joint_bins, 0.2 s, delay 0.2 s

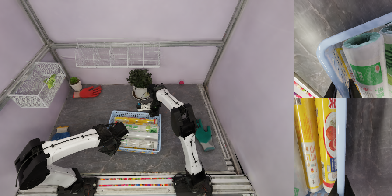R joints 23 131 112 -71 -11 -62, 400 -99 62, -7 19 -98, 99 -9 -9, 5. L joints -51 83 53 -55 -8 -115, 173 123 77, 14 1 -99, 89 -44 12, 21. Camera -114 -61 879, 63 -1 -77, -1 -100 0

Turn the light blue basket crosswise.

128 129 130 126 128 128 0 129 130 130 127 128 128 61
